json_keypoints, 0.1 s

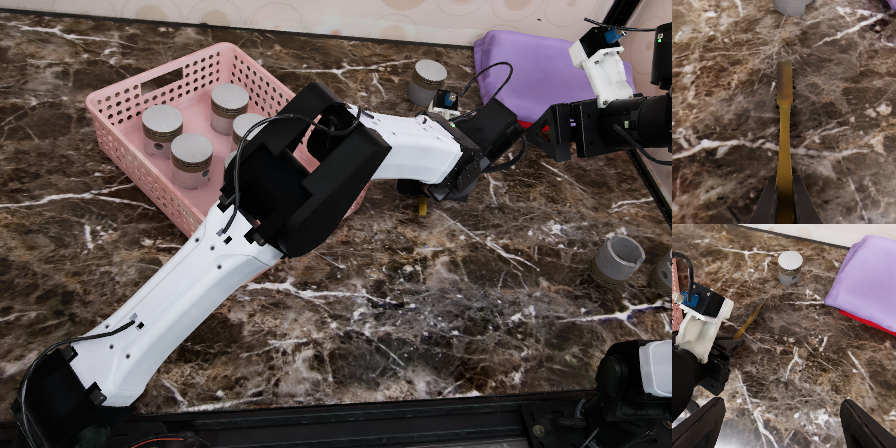R 332 -285 188, 67 19 -71, 28 -96 0, 83. L 396 -158 26, 68 -15 -72, -19 -98 2, 10. Camera -251 195 703, 61 -23 -76, -13 -97 19
{"right": {"points": [251.1, -308.6, 273.9, 317.4, -235.7, 188.2, 346.1, -334.8, 188.2]}, "left": {"points": [315.0, -140.0, 112.1, 393.4, -172.3, 26.0, 399.2, -143.1, 25.4]}}

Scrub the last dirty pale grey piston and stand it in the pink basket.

{"right": {"points": [250.9, -308.6, 273.7, 317.1, -235.5, 188.0, 345.9, -335.1, 188.0]}, "left": {"points": [315.8, -137.5, 92.5, 398.2, -159.4, 7.5, 401.4, -139.6, 7.8]}}
